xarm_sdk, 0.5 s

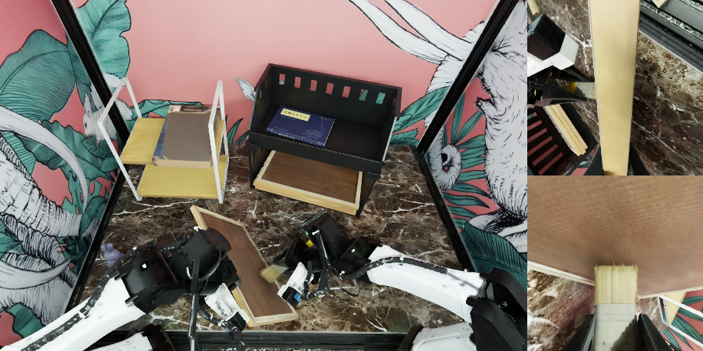R 204 1 109, 15 65 -74, 37 66 66, 37. L 128 116 193, 25 -48 -84, -43 73 -54, 14. Camera -120 52 880, 63 0 -77, 1 -100 0
right.set_servo_cartesian([204.4, 0.8, 109.2, 138.5, -8.3, 157.8])
right.set_gripper_position(341)
left.set_servo_cartesian([128.3, 116.2, 192.7, -147.3, -1.3, -150.5])
left.set_gripper_position(128)

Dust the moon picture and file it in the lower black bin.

right.set_servo_cartesian([145.2, -40.6, 101.3, 139.7, -10.1, 158.1])
right.set_gripper_position(0)
left.set_servo_cartesian([133.1, 116.2, 194.8, -146.8, -0.3, -150.4])
left.set_gripper_position(0)
